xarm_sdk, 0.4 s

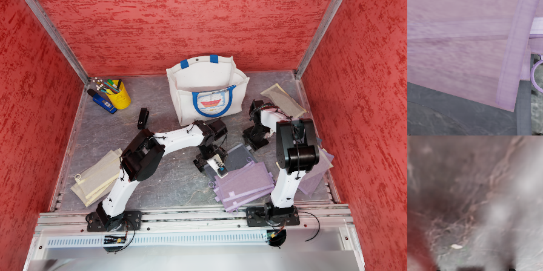R 304 -259 14, -8 12 -99, -86 -51 1, 47. L 209 -90 17, -32 -26 -91, -52 85 -6, 91. Camera -115 -40 934, 47 -1 -88, -3 -100 -1
right.set_servo_cartesian([304.1, -259.1, 13.9, 179.6, 8.5, -59.2])
right.set_gripper_position(417)
left.set_servo_cartesian([209.2, -90.4, 17.0, -176.3, -24.3, -150.4])
left.set_gripper_position(818)

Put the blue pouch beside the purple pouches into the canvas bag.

right.set_servo_cartesian([304.3, -259.1, 10.7, 179.4, 8.5, -59.2])
right.set_gripper_position(414)
left.set_servo_cartesian([225.9, -111.6, 14.3, -173.9, -24.0, -151.6])
left.set_gripper_position(820)
